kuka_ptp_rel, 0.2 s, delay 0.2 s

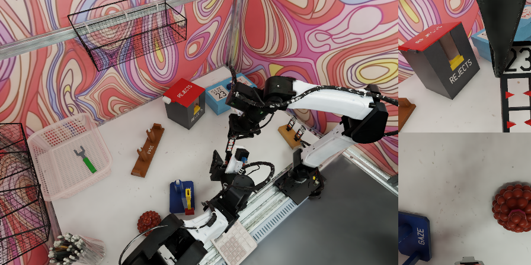R joints 40 77 76 -70 -1 70, 218 -119 201, 25 23 -94, -47 -82 -32, 27. L joints -82 90 34 46 -53 14, 193 -47 182, 89 -45 -11, -46 -81 -36, 47. Camera -49 218 805, 48 -33 -81, -59 -81 -1

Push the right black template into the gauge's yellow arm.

R: PTP_REL {A1 9.35, A2 -0.07, A3 0.06, A4 2.75, A5 4.23, A6 -4.18}
R: GRIP(0.0)
L: PTP_REL {A1 11.92, A2 -7.46, A3 1.21, A4 -9.50, A5 10.81, A6 -1.28}
L: GRIP(55.5)
